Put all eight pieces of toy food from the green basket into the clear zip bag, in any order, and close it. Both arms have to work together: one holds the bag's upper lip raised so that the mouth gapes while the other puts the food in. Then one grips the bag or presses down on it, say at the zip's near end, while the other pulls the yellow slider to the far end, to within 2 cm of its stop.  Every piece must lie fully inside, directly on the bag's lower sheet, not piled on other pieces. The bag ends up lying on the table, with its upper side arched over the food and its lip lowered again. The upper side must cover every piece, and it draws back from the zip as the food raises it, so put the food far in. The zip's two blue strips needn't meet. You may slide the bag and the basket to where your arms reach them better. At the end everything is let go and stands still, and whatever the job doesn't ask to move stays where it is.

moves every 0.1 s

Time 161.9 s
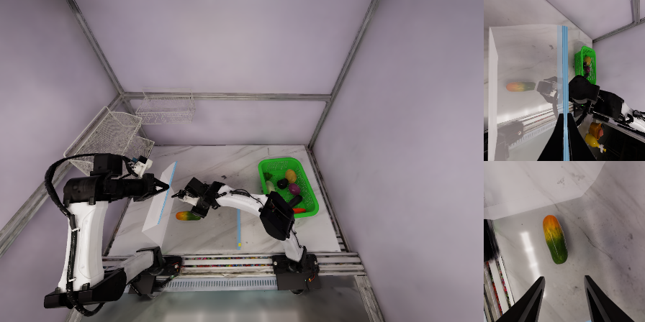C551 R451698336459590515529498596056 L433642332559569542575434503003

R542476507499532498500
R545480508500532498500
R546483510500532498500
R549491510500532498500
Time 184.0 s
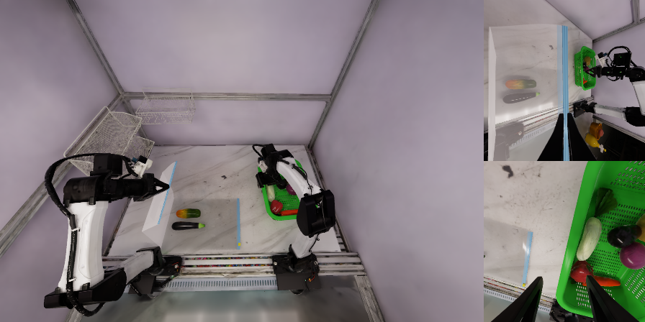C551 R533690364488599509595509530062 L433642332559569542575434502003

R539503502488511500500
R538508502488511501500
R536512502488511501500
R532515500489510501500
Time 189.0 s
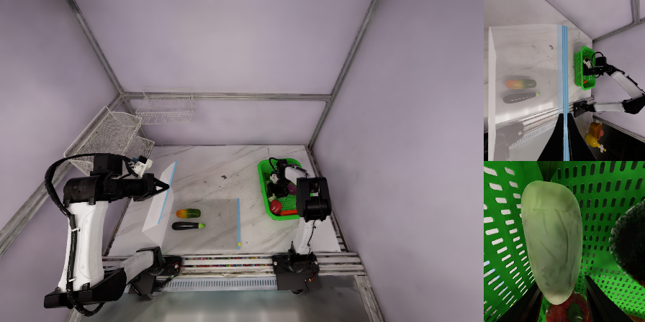C551 R546721362477597494597523508053 L433642332559569542575434502003

R497500505503499501486
R498500505503499501486
R498500504502499501486
R499500502501500501486
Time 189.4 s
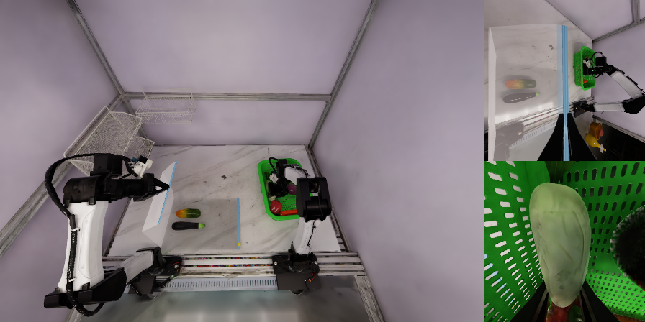C551 R546721363477597495597523509038 L433642332559569542575434502003

R499500501501500500486
R499500501501500500493
R500499500500500500493
R500499500500500500493
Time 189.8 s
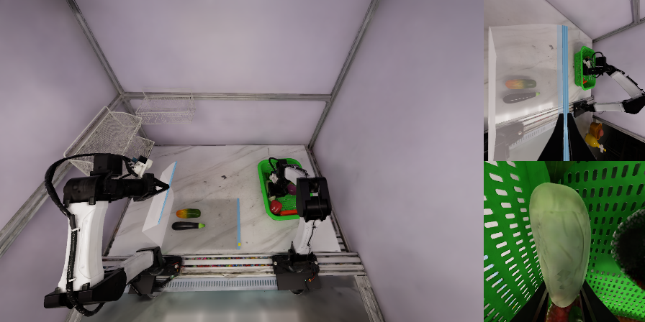C551 R546722363477597495597524509038 L433642332559569542575434502003

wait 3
R500487500
R501474501
R501454502
R502437502
R503423500
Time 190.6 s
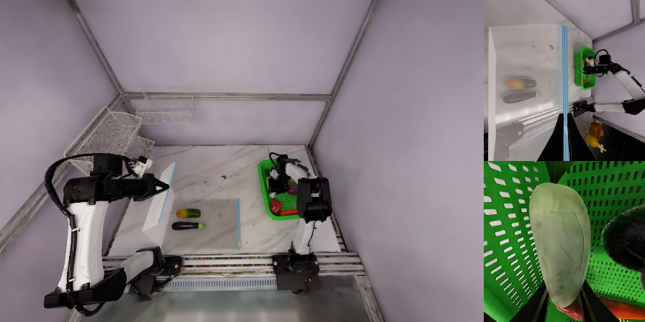C551 R545712366476597496597524509038 L433642332559569542575434502003

R504417495
R497422485499496499490
R489429475497492498490
R479452465496488497490
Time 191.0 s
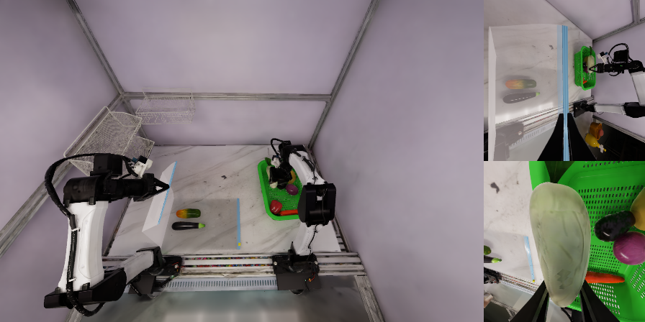C551 R542690366476597498596524513038 L433642332559569542575434502003

R470470461497484496490
R471484462498484495490
R473490466500484495490
R475493469501484494490
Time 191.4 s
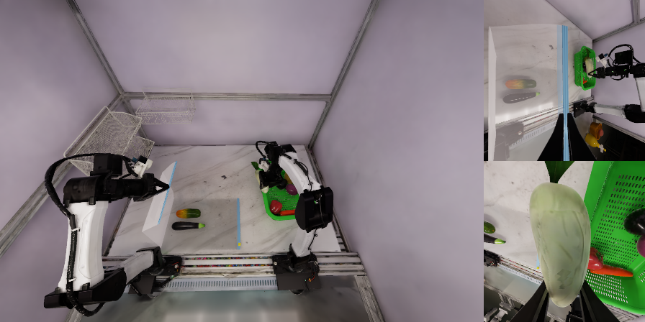C551 R529686356478597491593523530038 L433642332559569542575434502003

R475493472502485494490
R474493473503485494490
R474494474504485495490
R476494476504486495490
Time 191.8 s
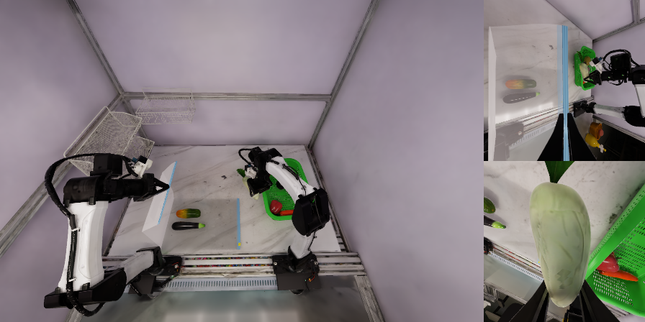C551 R517686347484598488586520548038 L433642332559569542575434502003

R476496477505486495490
R475498479505486496490
R475499480505487496490
R474503482506487496490
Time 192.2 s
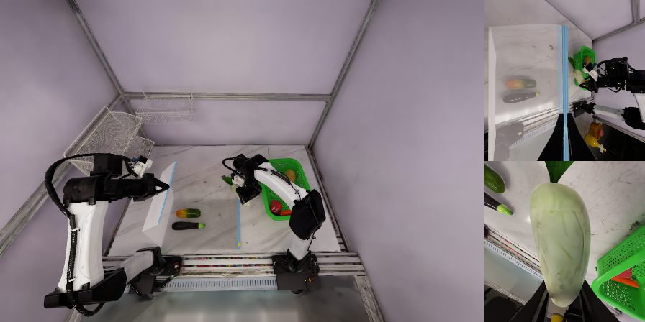C551 R506687338488598487576517563038 L433642332559569542575434502003

R473506483506487496490
R473509485505487496490
R472513486505487496490
R470515487505487496490
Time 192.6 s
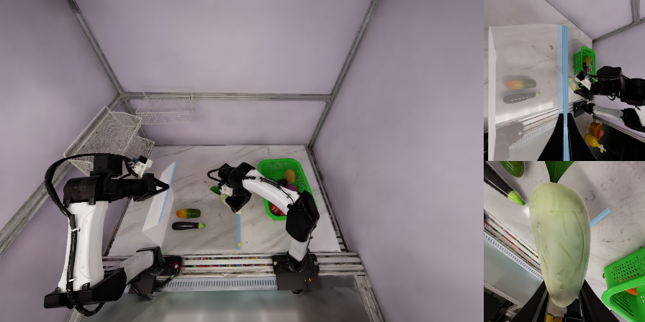C551 R496690330493599488564514575038 L433642332559569542575434502003

R469514488506487496490
R468512489506486497490
R466510490507486498490
R466508491507486499490
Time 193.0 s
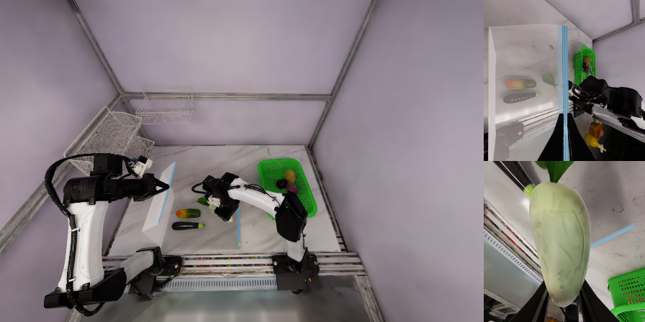C551 R485695323498599489552511585038 L433642332559569542575434502003

R466508490507485500490
R465509489507484500490
R466509490507484500490
R465510489507484499490
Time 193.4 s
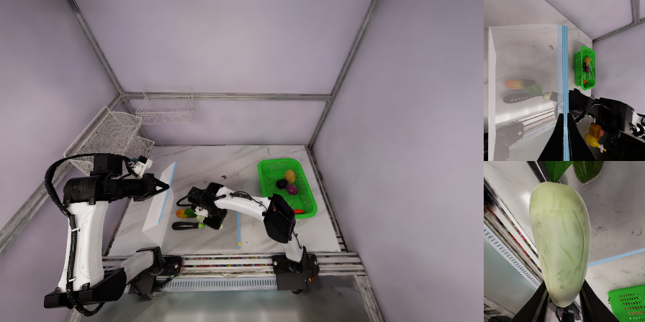C551 R473699316500600491537508593038 L433642332559569542575434502003

R464510489508484499490
R465510489507484500490
R467514491507485500490
R469518493506486500490
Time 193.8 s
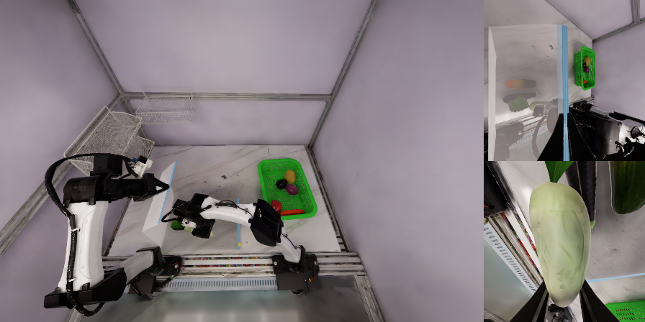C551 R462705309501600494521506598038 L433642332559569542575434502003

R470521496506488500490
R479515500506491500490
R485515505505495500490
R490514508505497501490
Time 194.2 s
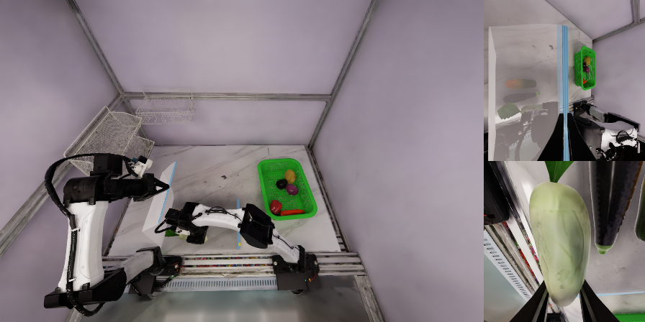C551 R456711306503600496513504599038 L433642332559569542575434502003

R489515510504499501490
R491516509504499501490
R494513508504499500490
R496511508504499500490
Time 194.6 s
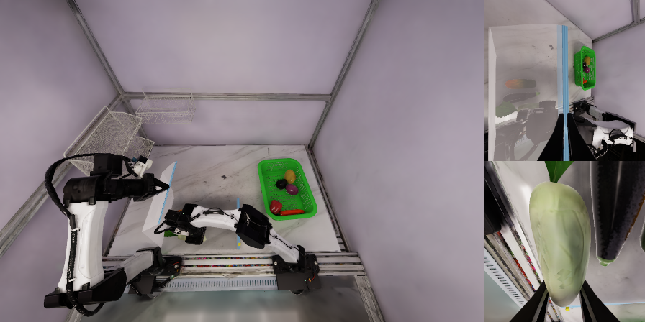C551 R454715306501600496513503599038 L433642332559569542575434502003

R499510507504499500490
R501512506503499499490
R502514506503499498490
R501513506503499499490
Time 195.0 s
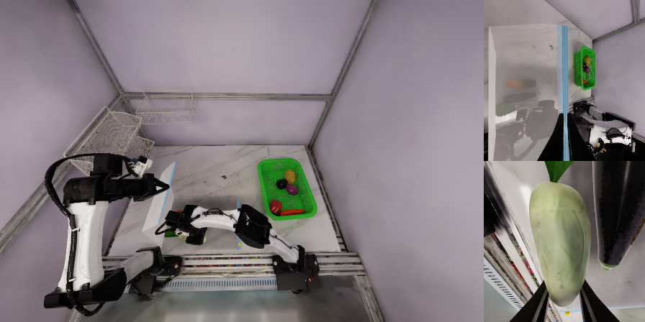C551 R454718307501600497513503599038 L433642332559569542575434502003

R501513506503499499490
R502511506503499498490
R501507507503499499514
R501505506503499499511
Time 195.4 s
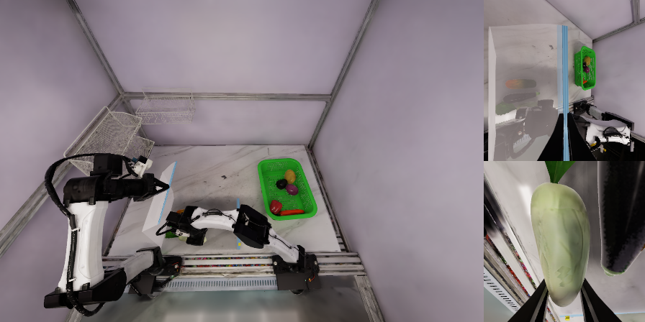C551 R453720307501600497513503599045 L433642332559569542575434502003

R501504506503499499508
R502503506503499498500
R503503506503499498500
R502503505503499498500
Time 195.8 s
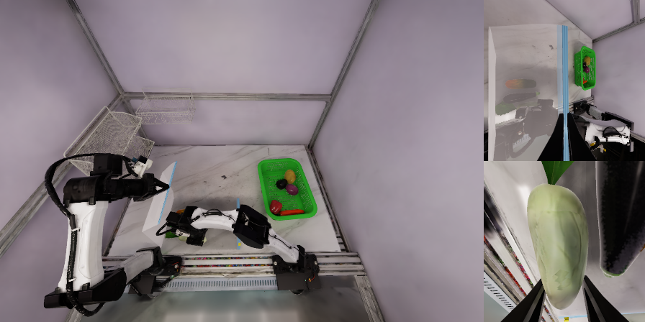C551 R454721307501600498513502599049 L433642332559569542575434502003

R501502504
R500501503
R500499502
R499498501
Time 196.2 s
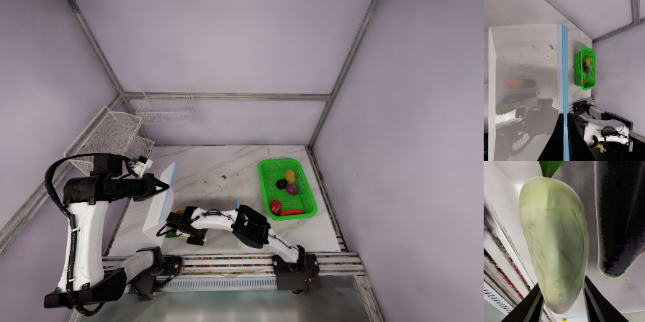C551 R454721308502600500512500599049 L433642332559569542575434502003

R499498501
R499498500
R499498500
R499498500
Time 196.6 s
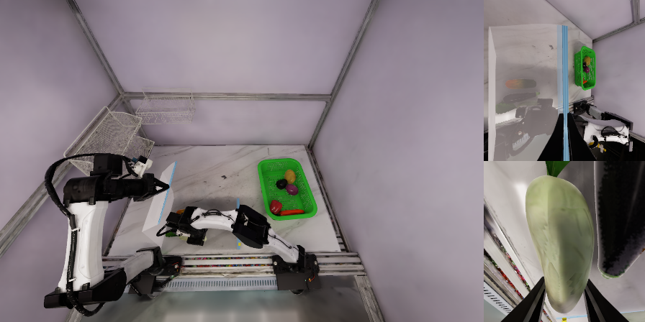C551 R454721308502600500512500599049 L433642332559569542575434502003

R499498500
R499498500
hold
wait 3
R501481500
